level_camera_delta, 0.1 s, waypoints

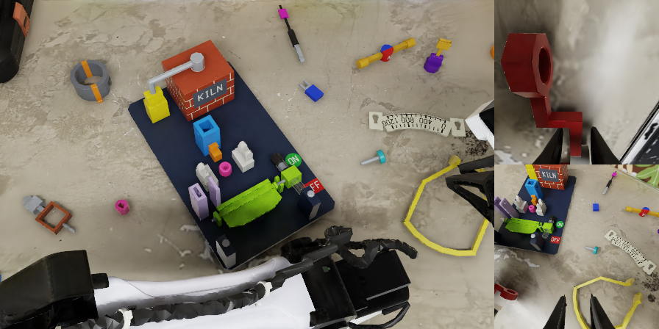R 270 525 257, -49 69 54, 75 1 67, 26. L 91 691 104, 8 100 0, 31 -2 -95, 27. Camera 709, 2 89 46, 100 -2 0

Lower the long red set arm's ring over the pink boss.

R500500499500500500499 L499500500500500500496
